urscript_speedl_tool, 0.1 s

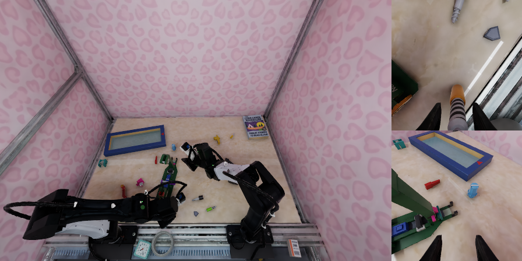R -69 780 463, -69 51 52, 58 -5 82, 41. L -131 830 193, 29 94 20, 57 0 -82, 40. Camera 884, -1 77 64, 100 2 0

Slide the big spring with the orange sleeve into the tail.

speedl(in_tool([0.000, 0.000, 0.000, 0.00, 0.00, 0.00]), a=5) # right
rq_move(142) # right
speedl(in_tool([-0.001, -0.003, 0.030, 0.00, 0.00, 0.00]), a=5) # left
rq_move(148) # left
